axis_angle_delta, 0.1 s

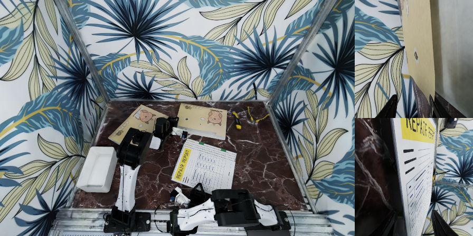R 129 -17 52, 87 -29 -39, 36 -14 92, 50. L 528 82 54, 79 -50 -34, -28 19 -94, 45. Camera -105 79 896, 62 0 -79, -1 -100 -1

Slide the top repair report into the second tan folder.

right position: 0.0 0.0 0.0; rotation: -0.88 0.48 0.00 0.1; gripper: 5.0
left rotation: 0.82 -0.47 -0.32 0.1; gripper: 0.0
